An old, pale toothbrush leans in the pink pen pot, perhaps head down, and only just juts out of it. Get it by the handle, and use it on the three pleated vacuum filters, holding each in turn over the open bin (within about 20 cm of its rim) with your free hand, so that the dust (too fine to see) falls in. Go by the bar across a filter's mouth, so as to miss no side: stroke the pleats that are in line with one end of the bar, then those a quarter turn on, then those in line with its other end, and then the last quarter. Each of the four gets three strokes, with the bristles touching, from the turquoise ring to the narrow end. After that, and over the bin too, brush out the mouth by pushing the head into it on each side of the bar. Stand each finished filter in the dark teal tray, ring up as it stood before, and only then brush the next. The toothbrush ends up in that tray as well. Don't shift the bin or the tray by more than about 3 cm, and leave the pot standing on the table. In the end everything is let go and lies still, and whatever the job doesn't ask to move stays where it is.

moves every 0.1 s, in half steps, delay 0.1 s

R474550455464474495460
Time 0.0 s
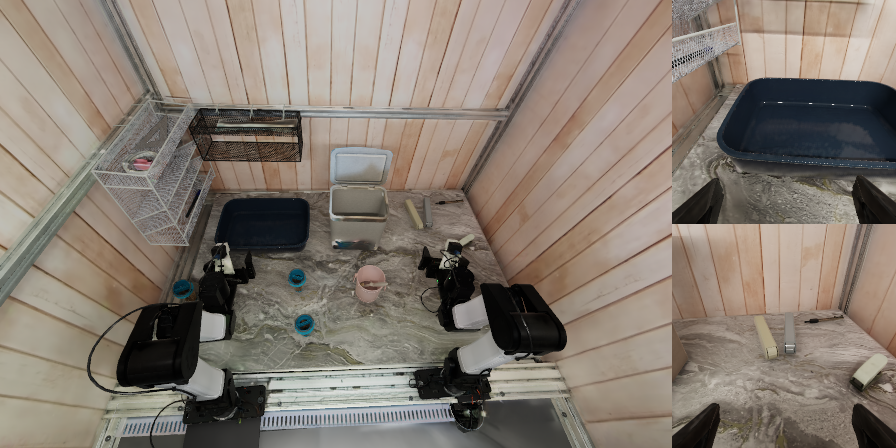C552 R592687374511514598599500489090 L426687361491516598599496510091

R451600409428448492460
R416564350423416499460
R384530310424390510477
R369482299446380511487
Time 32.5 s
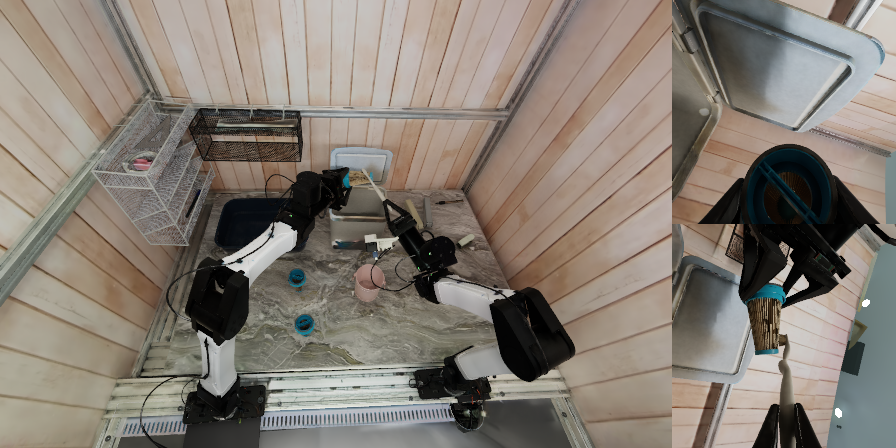C552 R535635377446468578477417449009 L512636399560510579479406528057

R486482479507490508492 L485494509508490509490
R480482477505486509492 L499502502505488509490
R475488476501484508492 L507510498501486511490
R472504481496484502492 L521508489498490506490
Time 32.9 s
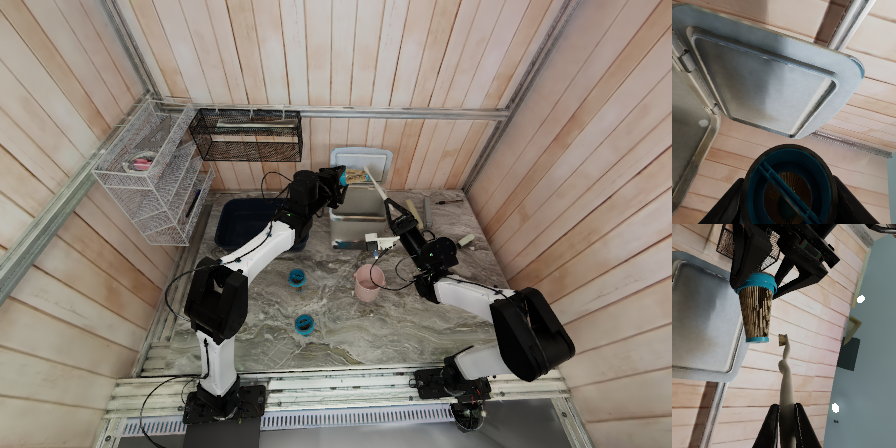C552 R535633376446464576480418447009 L509636401557509582482405524057

R468518486494488495492 L532508482494494501490
R475528493493494490492 L534500478495500494490
R480538503491500485492 L531490479495506486490
R497544513488506483492 L509498492491504485490
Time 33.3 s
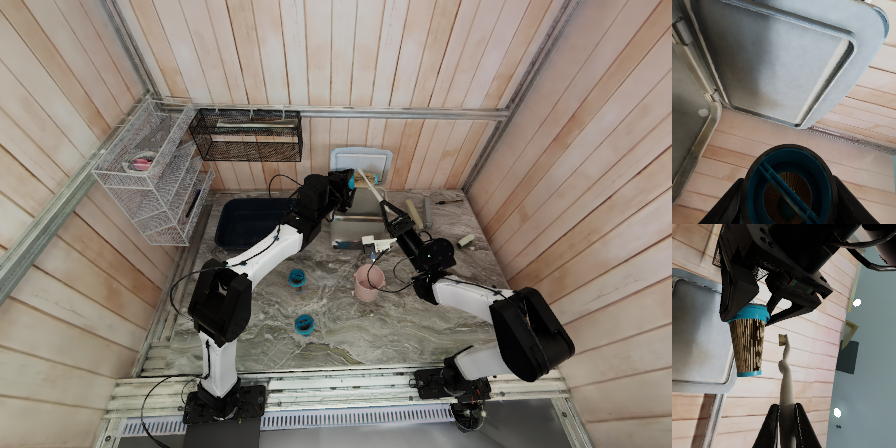C552 R532633374444464574482417447009 L515636398557510582483404524057

R511548521484510485492 L488506503487502487490
R515528517492508491492 L477500510492500491490
R518508509500506497492 L476494512498502496490
R524502511501508498492 L464490518504502498490
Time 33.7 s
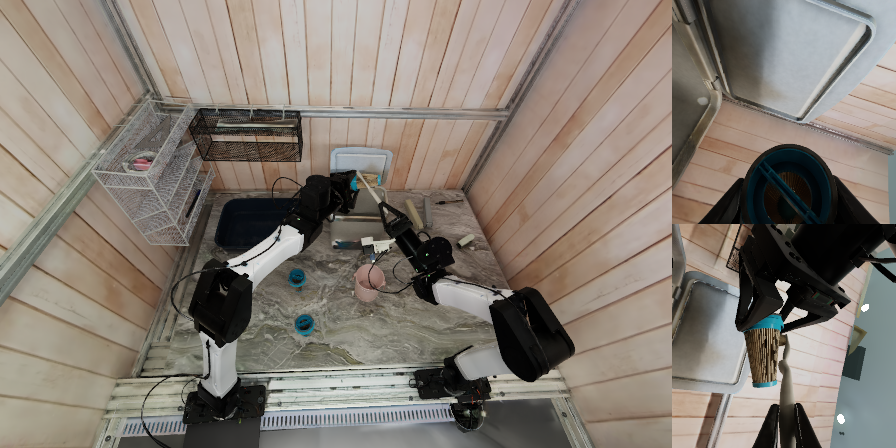C552 R532636376444469576478417450009 L517636397560510580479406527057

R527500511503510500492 L456486522506502499490
R520500507503508500492 L456486522506500499490
R515500504 L461486518507498500490
R502492494503498502492 L475490513508494503490
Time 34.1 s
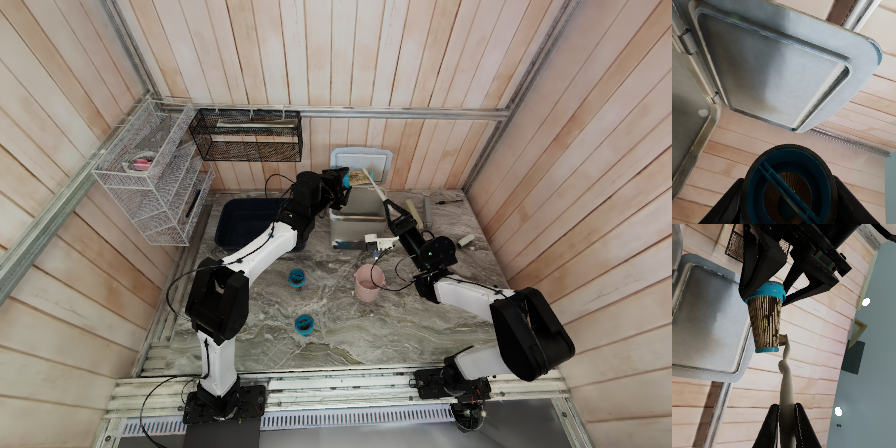C552 R535635377447467578477417449009 L511636400559510580479406527057

R492482484508492506492 L484496508508492509490
R481484478504486508492 L496504502504488511490
R472486474504482508492 L508512496501488511490
R469504478499484502492 L519510489498488506490
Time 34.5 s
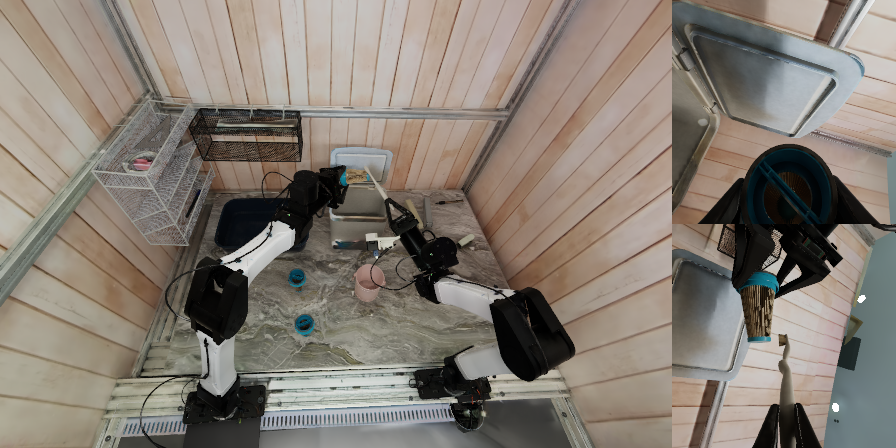C552 R536633377447464577479418447009 L509636401558509581481405524057

R465516483494486495492 L532510482494494501490
R474528495493494490492 L535502477493500492490
R480538503489500484492 L534494478493506487490
R496542512488506483492 L509500492490504487490
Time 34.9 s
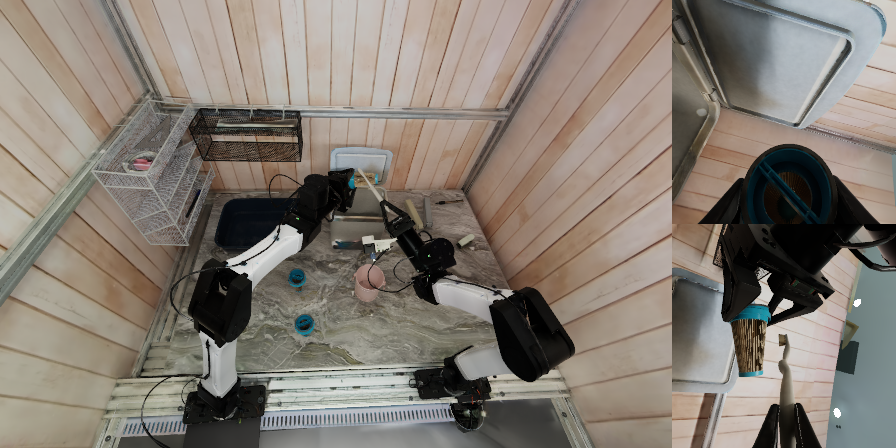C552 R532633374443465575482417447009 L516636397558509581482405524057

R510546520484508485492 L488508503486502489490
R516526515493508492492 L477502510493500492490
R518506509500508497492 L476494512498502496490
R524500511501510498492 L464488518504502498490
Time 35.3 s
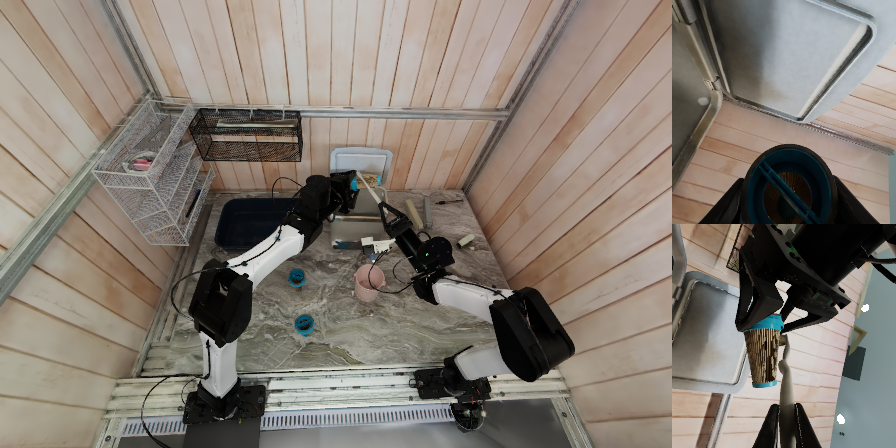C552 R532636376443469576478417450009 L517636397559510580479406527057

R527498511503510500492 L456486522506502499490
R524498508503508500492 L456486522506500499490
R518498506503506500492 L460486520507498500490
R505490494505498504492 L475490513508496503490
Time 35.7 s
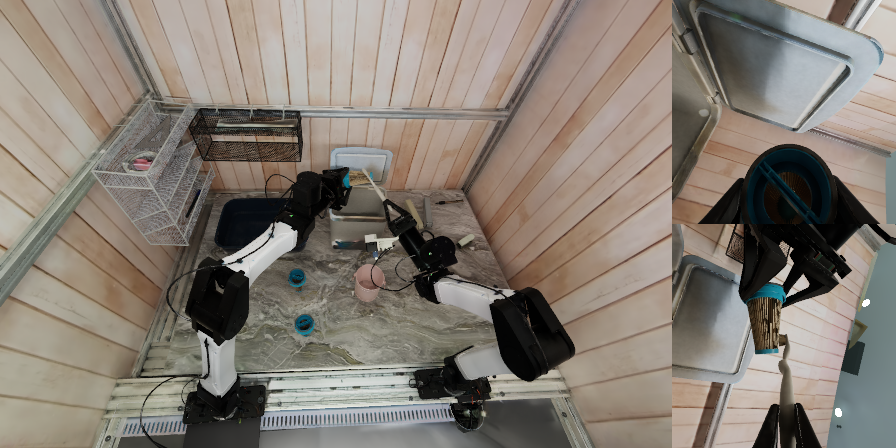C552 R535635377446468578477417449009 L512636399560510580479406527057

R492482484507492508492 L484494508508492509490
R487482480504488511492 L487498507509492512490
R483486479499484514492 L487504507508490516490
R500502490476482535492 L500494497528500532490
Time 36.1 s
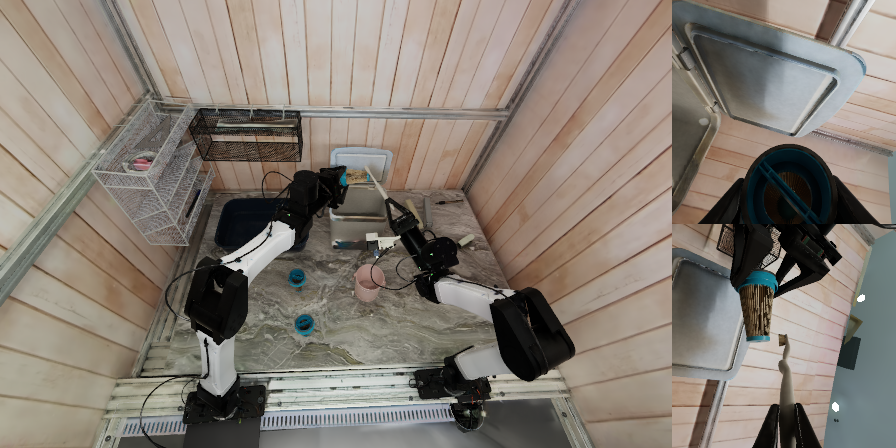C552 R536633376447464577480418447009 L509636401558509581483404524057

R516514499454478553492 L517486488547508547490
R523516503440472575492 L527486485566514566490
R527518501430468588492 L532492484577514577490
R527518501426466600492 L533494483585512583490
